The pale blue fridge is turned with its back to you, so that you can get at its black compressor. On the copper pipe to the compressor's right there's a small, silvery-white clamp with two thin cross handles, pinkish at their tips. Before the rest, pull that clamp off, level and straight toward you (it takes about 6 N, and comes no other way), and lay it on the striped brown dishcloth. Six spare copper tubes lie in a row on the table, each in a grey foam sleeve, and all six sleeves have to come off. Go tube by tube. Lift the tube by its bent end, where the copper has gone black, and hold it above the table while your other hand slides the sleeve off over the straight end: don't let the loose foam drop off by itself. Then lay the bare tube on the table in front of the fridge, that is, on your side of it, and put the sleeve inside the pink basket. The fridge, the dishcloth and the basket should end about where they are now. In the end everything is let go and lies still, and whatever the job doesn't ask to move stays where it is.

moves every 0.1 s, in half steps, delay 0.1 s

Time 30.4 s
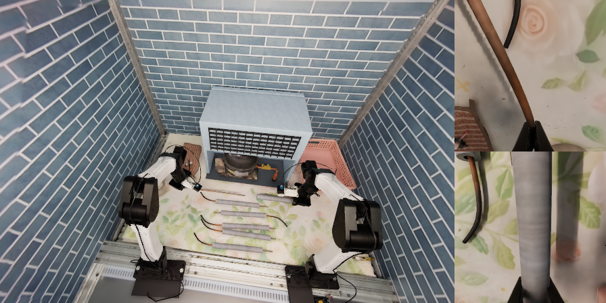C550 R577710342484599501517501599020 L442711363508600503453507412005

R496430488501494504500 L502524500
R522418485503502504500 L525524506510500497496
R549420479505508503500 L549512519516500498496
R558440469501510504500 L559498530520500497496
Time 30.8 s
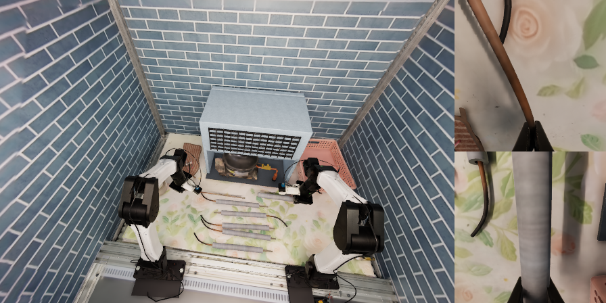C550 R581702342484599503520500598020 L444715362509600504451508413005

R559454461497516507500 L572494534522496497496
R553458462497518507500 L574494534522492497496
R555456460499524506500 L578496535524490498496
R558452467503526506500 L583498538524490498496
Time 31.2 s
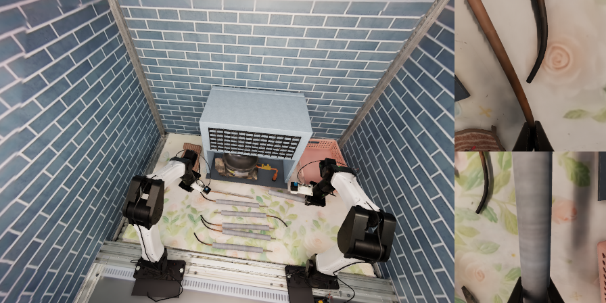C550 R592699337484599502533503594020 L457715365511599512449516415005

R559452475503526508500 L581502541524488498496
R560454483503528508500 L579504543524486498496
R565456490503530508500 L563524543518486499496
R570460492501532508500 L549536543514488500496
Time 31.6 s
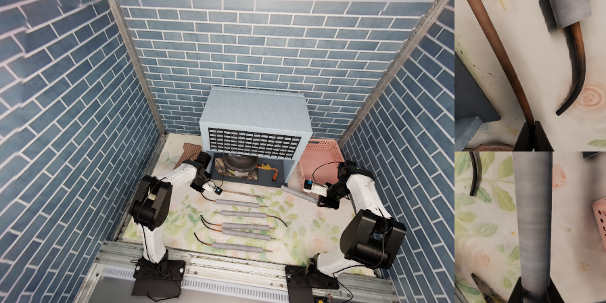C550 R602694335485599506547502588020 L469716366511598519449522417005

R558470495499528510500 L533536544512488498496
R558474508498530510500 L518528538512488498496
R556474520498534512500 L513518534512490498496
R548474523499532510500 L510510529512492498496
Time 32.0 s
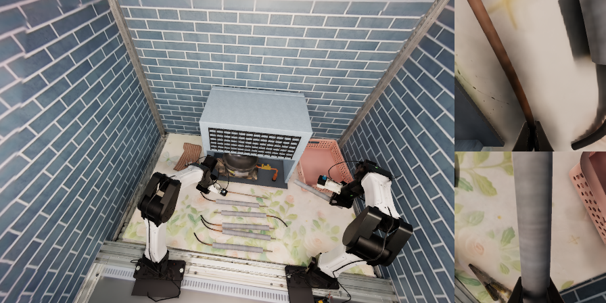C550 R616690336485599509563502578020 L473722369511597522451524416005

R534476541499536510500 L507514521508494499496
R518478556498538512500 L505516518506494501496
R511480559500534512500 L502516514504494501496
R498484567499536510500 L502514512504494501515
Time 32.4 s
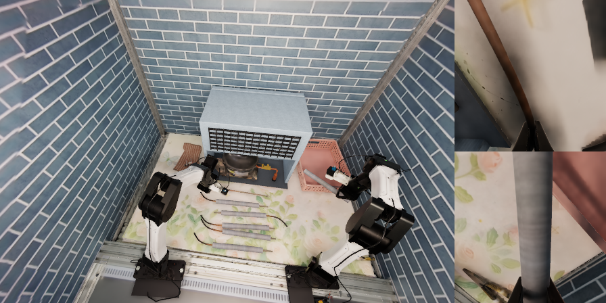C550 R623688343486598511574503567020 L474722370511597524452526416005

R482486571498538512500 L499510510504496501515
R479484562499534510500 L499508510504496501512
R477488566498536510500 L499508506
R475490566498540510500 L499506506
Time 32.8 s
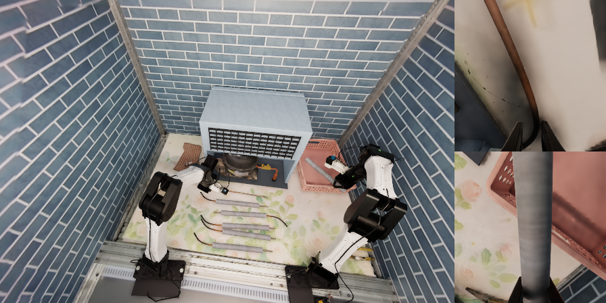C550 R623687355487598513584504554020 L474723371512596524452527416019

R481490559499534508500 L499506506
R477502562499536508500 L496486499
R479508566497540508500 L495466491500496502500
R485506561499536508500 L494462489
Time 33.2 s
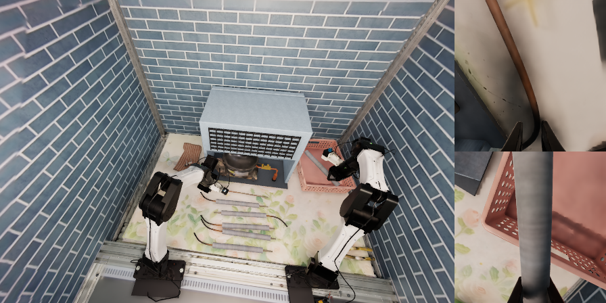C550 R620688366487598514593507537020 L474723371511597524452526416019

R485522563499538506500 L493442481491496495500
R484532559497542507500 L493426477484498490500
R490530558501538504500 L495424481484498488500
R495542561502540502500 L494430462477498483509
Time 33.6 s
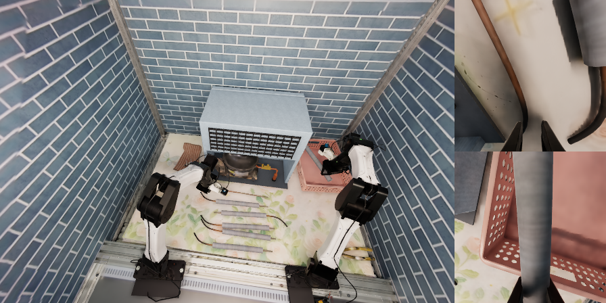C550 R617693375486598514597511520020 L474717367513598517452521415019

R499552559502542502500 L485442442471498482509
R502550554504538501500 L484452436469500484506
R503562550504530501500 L489472441469500484500
R502568544504522499500 L492494447471502484500
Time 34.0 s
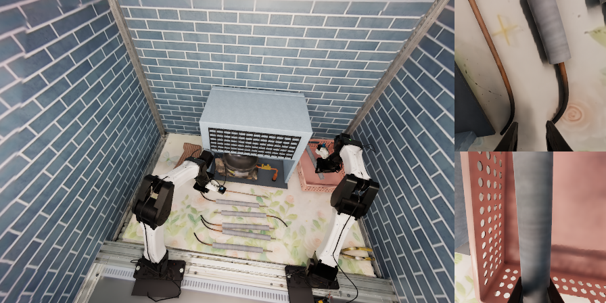C550 R616701381488598515599511504020 L472713360518598505455513412028

R504570538502516500500 L493506454473502484500
R503564532502510500500 L492510461478502485500
R504554526502506500500 L493518469478502487500
R503544520 L497520478482502490500
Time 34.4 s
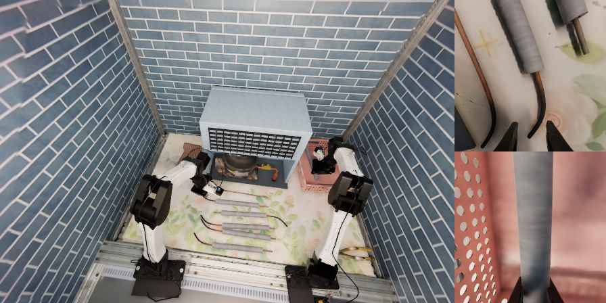C550 R616711386489598515599512496020 L472713354525597494455506411028

R503538518 L498524486483502492500
R502536514 L496526486483502494500
R499532510 L494522489485502494500
R499530510 L495514493489500494500
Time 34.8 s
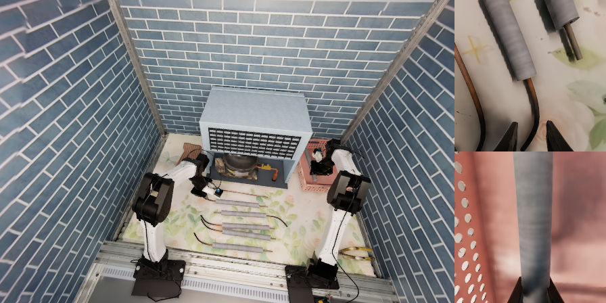C550 R617716387490598516599511495020 L472717353528595488454502411028

R499526510 L495510495489500496500
R499528508 L497512494489500496500
R499528506 L497514494489500496500
R499524504 L495510497491500495500
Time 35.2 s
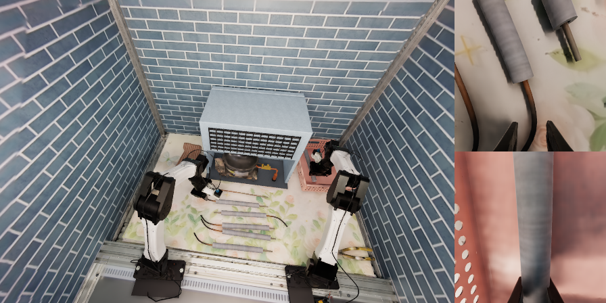C550 R617719388490598517599511495020 L472719352529594484454499411028

R499518504 L496504499493500497500
R498512502 L496500499
R498510502
R498510502
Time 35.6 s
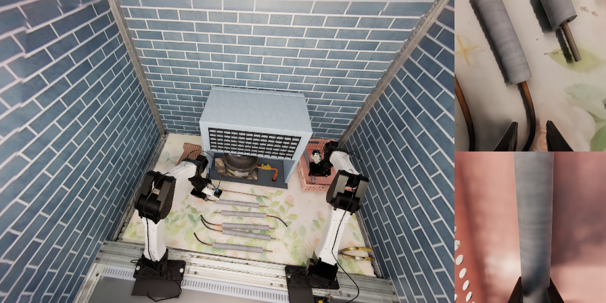C550 R617720389490598517599511495020 L472719352530594483454499411028

R498510500
R498506500
hold
hold
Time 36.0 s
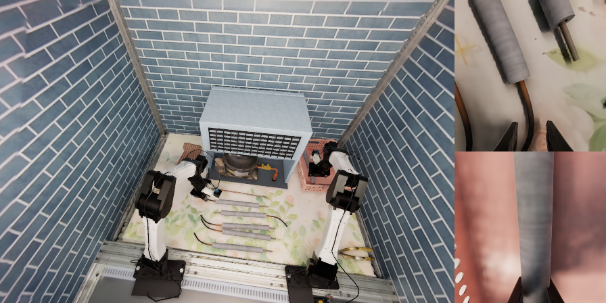C550 R617722389490598516599511495020 L471719351530593482454497411028

hold
hold
hold
R500500500502500500514 L498512502
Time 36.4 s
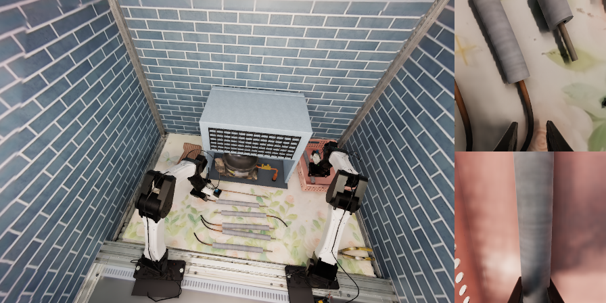C550 R617722389490598516599511495020 L471719351531593481454497411028

R500502500502500500513 L497522505
R500498500500500500509 L497526505
R500490502 L499526506
R500464498 L501524504
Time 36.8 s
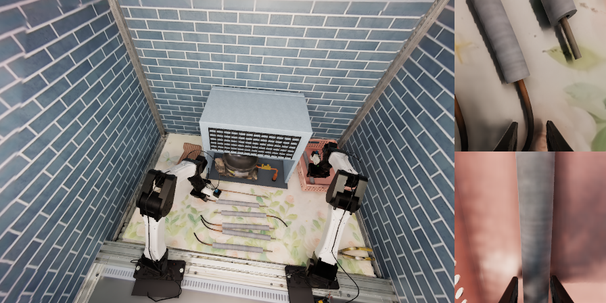C550 R617723388490598516599511495032 L471721352530593480454496411028

R499438492 L500524500
R495412482 L497524496
R494390473 L497522496
R491370467508498499500 L497520496
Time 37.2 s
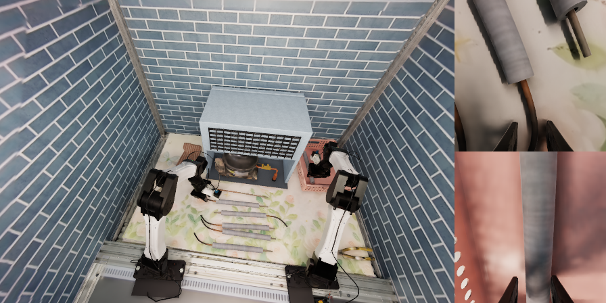C550 R616720386489598513599512494032 L471723352531593481454497411028

R495384477510498497500 L499516496
R492392463508488497500 L497518496
R486408447504476497500 L497520494
R485418438502470500500 L497520494
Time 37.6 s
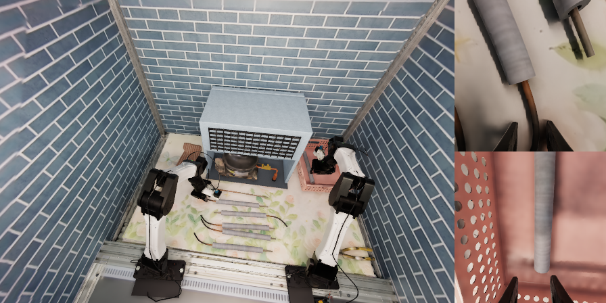C550 R614706382489598516599511498032 L471724353531593481454498411028

R479416428504464499500 L497520494500502502472
R476416423508460499500 L497520492500502502472
R481424424508462499500 L495520491498502502489
R480430422508462499500 L492520489
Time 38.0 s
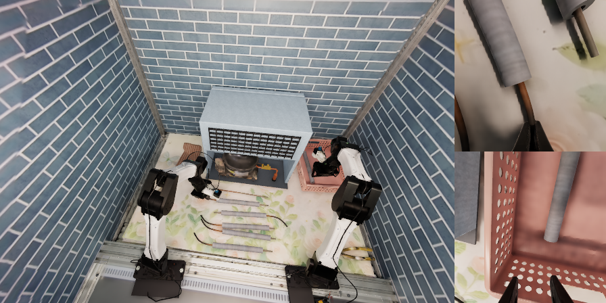C550 R611699373488598513599511513032 L472724353532593482454499411005

R480438420508460499500 L494520489
R478448420506462499500 L492520489
R474450417506460501520 L492520489
R470450418508458501520 L492520489
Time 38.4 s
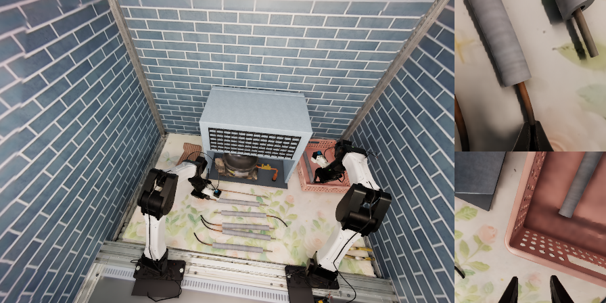C550 R607693361486598512594509533040 L472724353533593482454499411005

R468454422508462501511 L492520489
R458458423508460501500 L492514489
R449462427508460501500 L492510489
R446468433506462501500 L494506489
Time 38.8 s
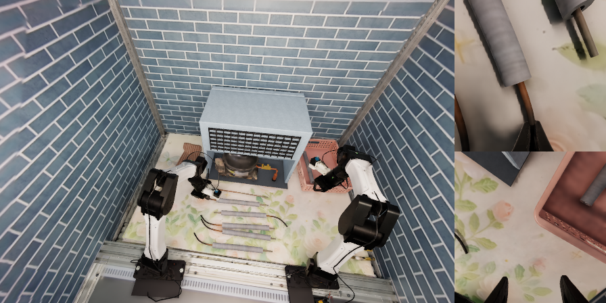C550 R603689350485598511587508550051 L472724353533593482454499411005

R433474443506460501500 L494498489
R420482453506458501500 L494490489
R421488461504462501500 L494486489
R419494472506462501500 L498470486
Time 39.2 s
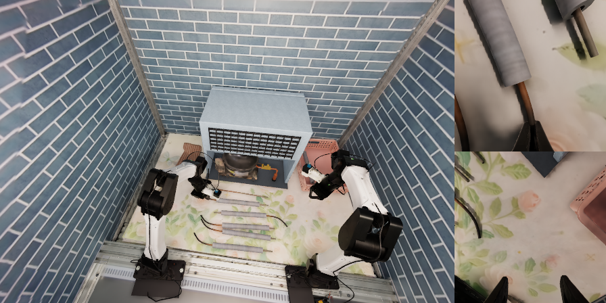C550 R591688342483598508575508566051 L472724353533593482454499411005

R420498479508462501500 L502456486
R425500483508466501500 L506448489
R423500487508466501500 L517438493
R422500491508466501500 L529434492506500501496
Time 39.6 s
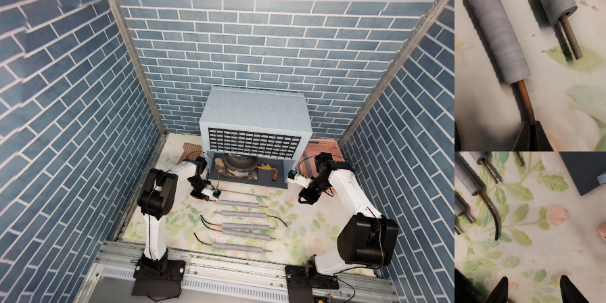C550 R580691339482598505562507578051 L471722351531592478454495411005

R428500492508468501500 L533434489508500499496
R426504495508466501500 L539436488508500499496
R426508495508466501500 L543442488508500497496
R433508496508468499500 L543446490508498497496
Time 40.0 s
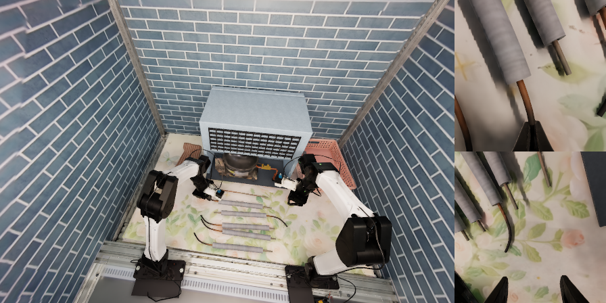C550 R567693339482598503547506588051 L475718349530593478452494412005

R435514499506468499500 L546448493507498495496
R442518503506472499500 L544448498507498495496
R448520504504474497500 L543448502507498493496
R456518502504478497500 L540450500507498493496
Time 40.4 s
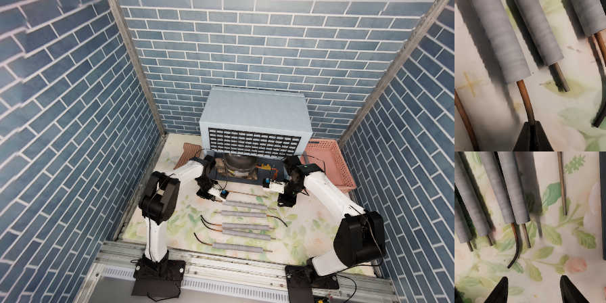C550 R555697338481598502529504596051 L481715347530593478451495413005

R466512503504482499500 L536456499505498493496
R474508504504484499500 L532458499505498493496
R480506503502486500500 L531460502505498493496
R484504502502488500500 L531464502503498493496
